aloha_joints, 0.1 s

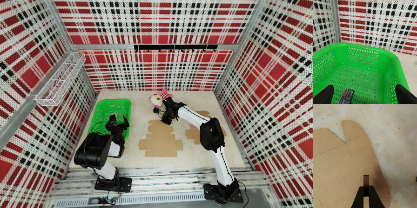R joints 36 135 113 -47 -10 -35, 425 38 47, 20 35 -92, 94 -32 8, 6. L joints -1 90 11 75 -22 -7, 359 358 132, 93 35 -8, 36 -93 9, 87. Camera -119 70 855, 66 3 -75, 7 -100 2
[-0.024, 1.576, 0.188, 1.303, -0.391, -0.122, 1.00, 0.634, 2.358, 1.978, -0.820, -0.168, -0.616, 0.07]

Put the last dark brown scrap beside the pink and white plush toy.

[-0.024, 1.576, 0.188, 1.303, -0.391, -0.122, 1.00, 0.575, 2.385, 2.029, -0.597, -0.123, -0.265, 0.03]
